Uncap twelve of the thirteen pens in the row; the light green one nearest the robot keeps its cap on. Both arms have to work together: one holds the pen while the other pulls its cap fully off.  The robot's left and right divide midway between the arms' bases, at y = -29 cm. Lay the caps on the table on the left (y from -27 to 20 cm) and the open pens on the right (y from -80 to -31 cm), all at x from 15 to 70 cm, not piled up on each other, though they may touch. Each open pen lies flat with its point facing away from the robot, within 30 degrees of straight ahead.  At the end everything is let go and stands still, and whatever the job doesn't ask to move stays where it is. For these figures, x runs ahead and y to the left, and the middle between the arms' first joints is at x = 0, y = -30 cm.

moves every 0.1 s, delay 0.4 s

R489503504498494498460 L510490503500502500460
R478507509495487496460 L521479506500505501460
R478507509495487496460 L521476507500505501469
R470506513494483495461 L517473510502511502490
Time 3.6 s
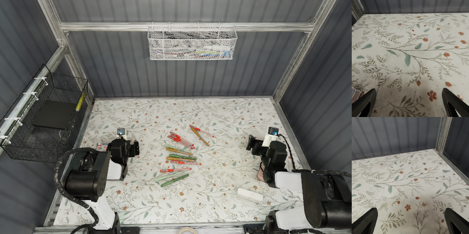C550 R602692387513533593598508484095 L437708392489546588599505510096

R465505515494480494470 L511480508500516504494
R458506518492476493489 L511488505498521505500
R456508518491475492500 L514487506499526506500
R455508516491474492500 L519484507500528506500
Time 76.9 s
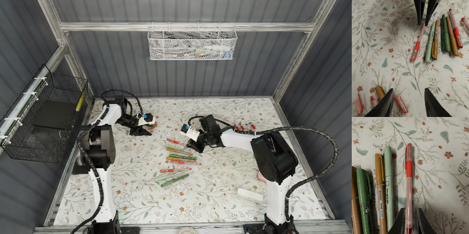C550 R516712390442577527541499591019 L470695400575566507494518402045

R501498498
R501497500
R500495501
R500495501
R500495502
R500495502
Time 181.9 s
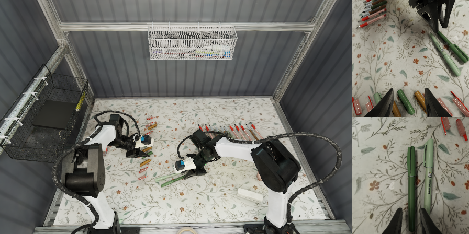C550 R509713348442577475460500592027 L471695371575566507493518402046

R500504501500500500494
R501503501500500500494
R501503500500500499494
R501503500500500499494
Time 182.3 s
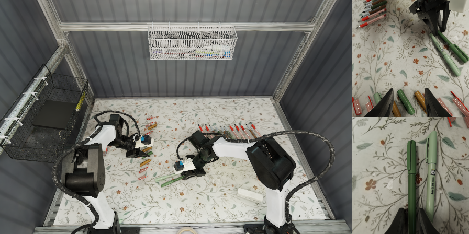C550 R509716348443578473460502592021 L471695371575566507493518402046

R501503499500500499495
R502503500500500499495
R502503500500500499495
R502503500500500499495
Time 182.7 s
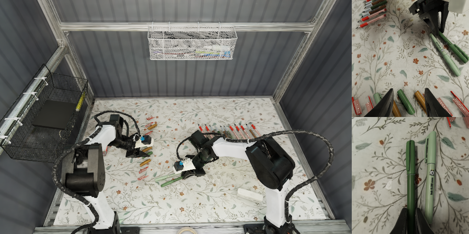C550 R508716348443578473460502592012 L471695371575566507493518402046

R501503499500500499495
R501503499500500499507
R501488500503500502500 L507501499501501500500
R502473500506500504500 L514502498501502500500
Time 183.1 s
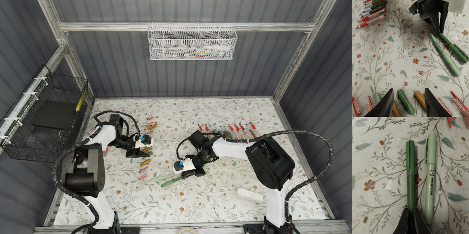C550 R508716348443577473460502592010 L471695371575566507493518402046

R501470500506500504500 L514503498
R503461502506508504500 L518504496501503499500
R504459505504515503500 L520506494501503499500
R512464508501522501500 L524507493501504499500
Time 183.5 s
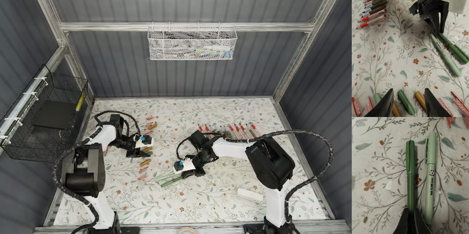C550 R509715348443578474460502592010 L472695371575566507492519402046

R515468514500525501500 L525507493501504500500
R520476518499527501500 L524505495502503500500
R524482522499528501500 L522506495502503500500
R526484524499529501500 L523507495502503500500
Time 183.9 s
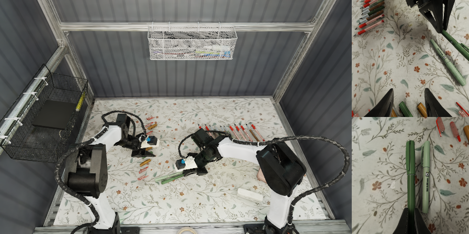C550 R510706348439577482468497595010 L479696370575566504487520403046

R524485524500528501500 L524507495502503499500
R524484524501528501500 L524507495502503499500
R524484524501528502500 L523508496502503500500
R516485519502521502500 L514507498
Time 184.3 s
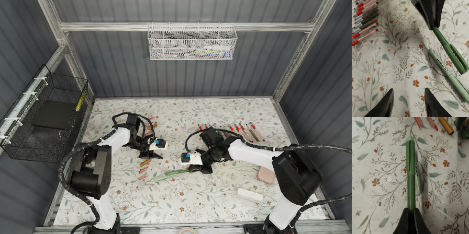C550 R518704352438579494492501600010 L488697369576565501482522404046

R508486514503514503500 L513508497
R501487510504508503500 L513507496
R500487507504505503500 L511507496
R500486506504504503500 L511506495
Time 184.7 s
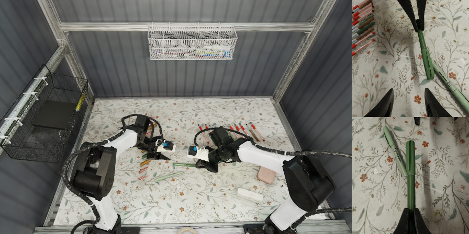C550 R526703357441580507517504599010 L496697367576565499477525406046

R499486506504503504500 L509506496
R499488505504502503500 L508506497
R500493504502501502500 L508506496
R500498502 L507505497
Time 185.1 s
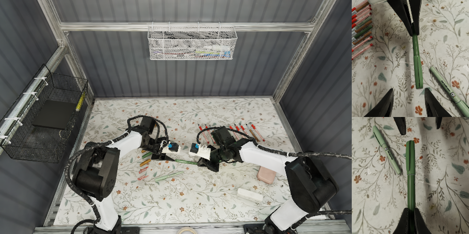C550 R526703358441580510521504598010 L500698366576565499477525406046

L506506497
L506506497
L504506497
L501505497
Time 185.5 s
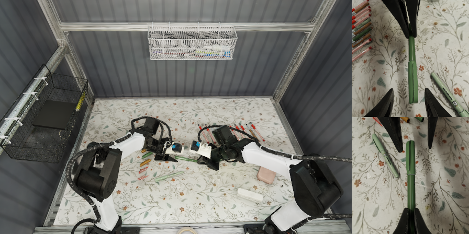C550 R526700360439578514523501597010 L504699366576565499477524406046

L499505498
L498506498
L498505498
L498505497
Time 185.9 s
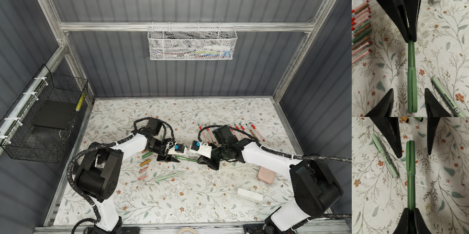C550 R526700360439578514523501597010 L506699365576565499478525406046

L498504498
L499502499
hold
hold
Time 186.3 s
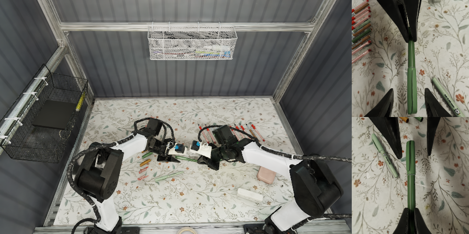C550 R526700360439578514523501597010 L505699365576565499478524405046

hold
hold
R500500500500500500490 L500499500500500500460
L500499500500500500460
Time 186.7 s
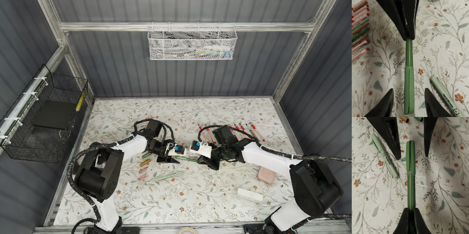C550 R526700360439578514523501597010 L505700365576565499478524405046

L500499500500500500475
L500499500500500500490
L500499500500500500490
L500499500500500500490
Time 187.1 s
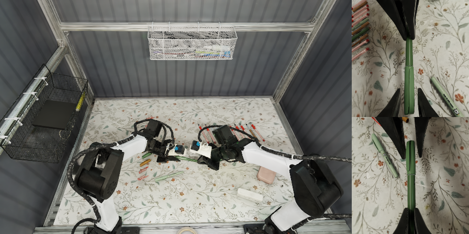C550 R526700360439578514523501597009 L505700365576566499478524405012

R507504497498501497491 L494501503500498502490
R514509493495503493491 L488502506500496505490
R522512490493504490491 L484503509500494507490
R529516487491505487491 L479504511501493509490
R535518484489507483491 L474505514501491511490
R541521481487508481491 L469505517502489513490
R549517479488507481491 L460501520502489513490
R557513478489507482491 L452498522502490513490
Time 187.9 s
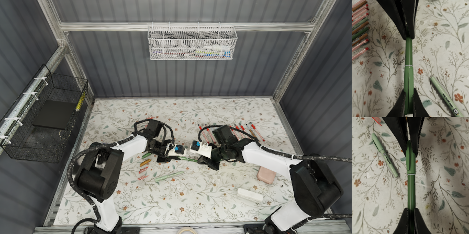C550 R526700359440579513523502597009 L505700365575566499478523405011

R542509494493511487491 L455493507501488506490
R519504512499514494491 L465491487500488500490
R506505517502514497491 L475493479499490498490
R500504528503518498491 L475496478497487497490
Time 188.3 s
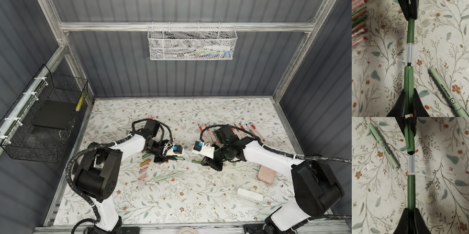C550 R536702357449586509530508595009 L496703368568573504485519403011

R498504537505521499491 L474498481497484495490
R497503535504519500491 L478499482497486495490
R495500539506521501491 L477497481497485494490
R494497543507522502491 L477495482498484493490
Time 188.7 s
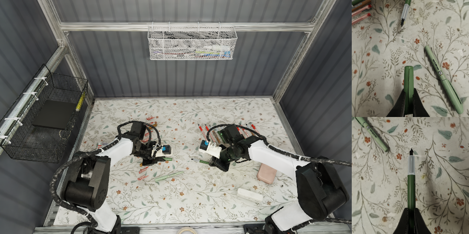C550 R540703360454587514541507591009 L486701363567574511496518402011

R495497539507520501491 L480496483497486494490
R495497541507521501491 L479496481497486493490
R495497543507523501491 L478497479496485492490
R494497538507520501491 L480500478496487493490
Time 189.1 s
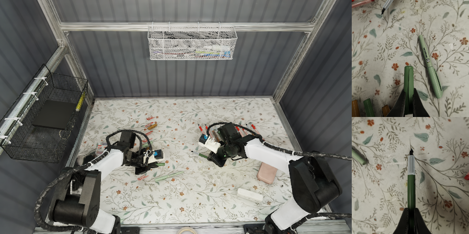C550 R539705369457587524557506582009 L476703355566573519514513402011

R493497540507521502491 L481502477495487492490
R493497541508523502491 L480506475494486492490
R493497537507520502491 L483508477494488492490
R493500540508522502491 L490514481495490493490
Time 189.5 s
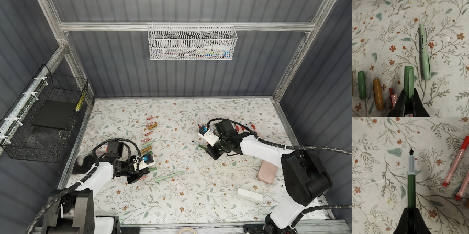C550 R538705380462586535572503570009 L468704349564571529532510406011

R493502543509524502491 L495520486496491493490
R493512542509526502491 L497522491497493494490
R495521536509527502491 L499517498500496496490
R498521525508521501491 L501506506503499497490
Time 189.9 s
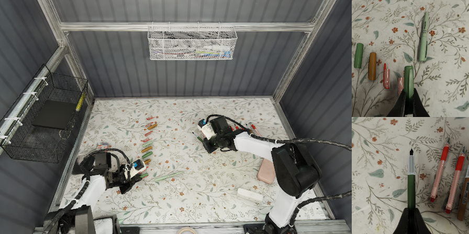C550 R536706389467584544583503556009 L461707342562570535546503411011

R499517518507514501491 L501500506504500497490
R499504514507509501491 L501497505504500497516
R500500510506506501491 L502497503503501497516
R500500507505504500514 L503483501502499497513
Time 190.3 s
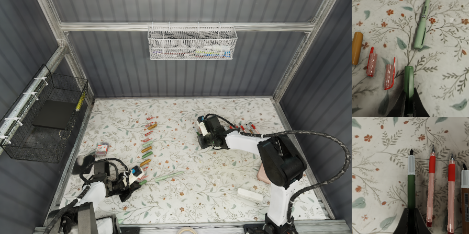C550 R535714398478582553593501537009 L460715338562570535552497415011

R500501505504503499510 L503468500501497497500
R501502503503503499507 L502464500501496498500
R504484500502504498500 L502458499500491498500
R506465498502505498500 L502459494496485497500
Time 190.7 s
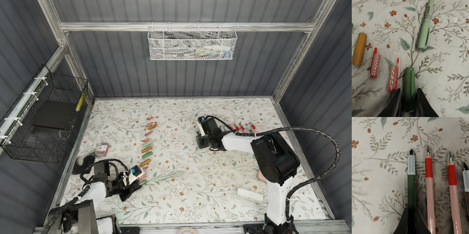C550 R534715401479579557595502532011 L460714340562569538552499415026

R515451490501508499500 L501459490495481497500
R523435486503510500500 L499458491494479498500
R528437484504511501500 L497475493493483499500
R530453481502511500500 L496489495492488499500
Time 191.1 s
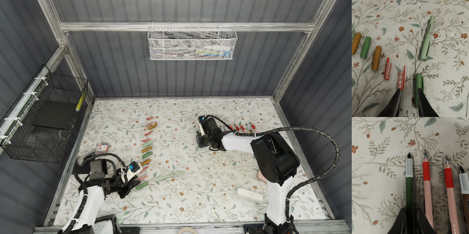C550 R535715401482580557595501530018 L460702340560566546558504419026

R530475479498510498500 L494501497492492500500
R528490480496508497500 L495500499496495501500
R526492483496507497500 L496497501499497501500
R523489487498507498500 L497496502
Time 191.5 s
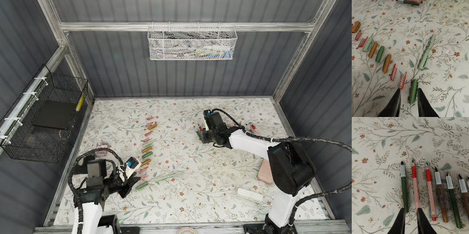C550 R540695398484576564597502522018 L461691338554565554570502428026

R520487489500506499500 L498495503
R518487490500505499500 L499495503
R517489491500504499500 L499496502
R516489493500504499500 L500498501
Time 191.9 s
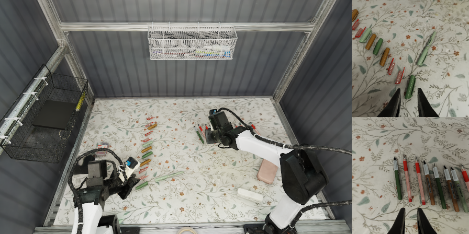C550 R545693393489578561599501517018 L460692337552567552572498431026

R516489492500504499500
R515489492501504499500
R514491493501504499500
R511493495501503499500
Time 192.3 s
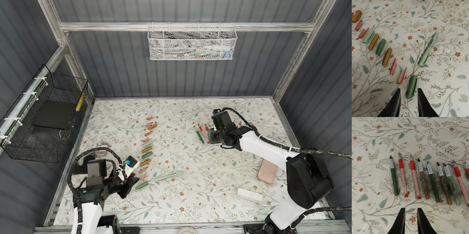C550 R548691392490578561599501514018 L460691338551567554573500431026

R510494497500503499500
R509494497
R509494497
R508493498
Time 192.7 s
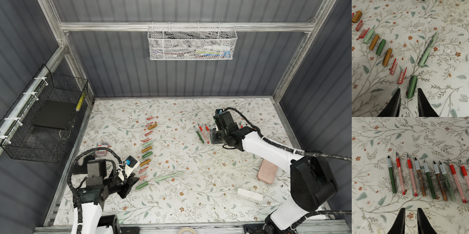C550 R549690390491578562599501512018 L460691338551567554573500431026

R507493499
R505494499
R502498499
hold
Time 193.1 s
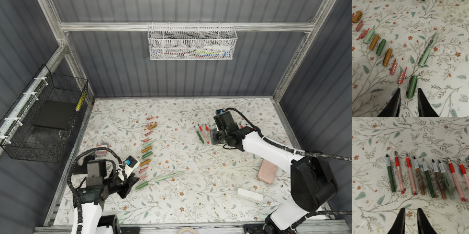C550 R550690390493579561599501511018 L460691338551567554573500431026

hold
hold
hold
hold
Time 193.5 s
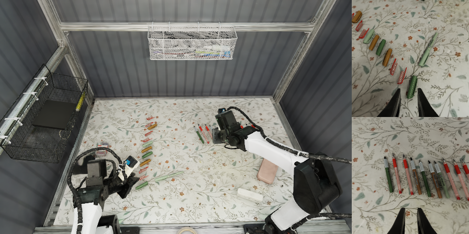C550 R552688390494578562600500510018 L460691338551567554573500431026

hold
hold
hold
hold
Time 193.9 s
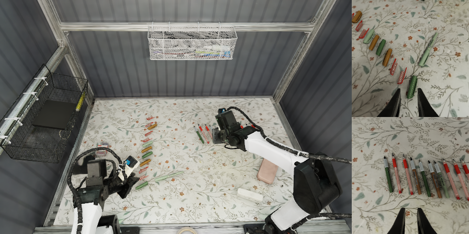C550 R552688390494578562600500510018 L460691338551567554573500431026

hold
hold
hold
hold
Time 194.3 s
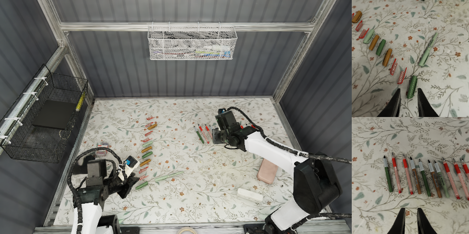C550 R552688389494578562600500510018 L460691338551567554573500431026

hold
hold
hold
hold
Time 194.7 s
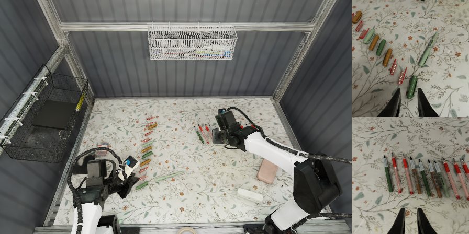C550 R552688389494578562600500510018 L460691338551567554573500431026

done
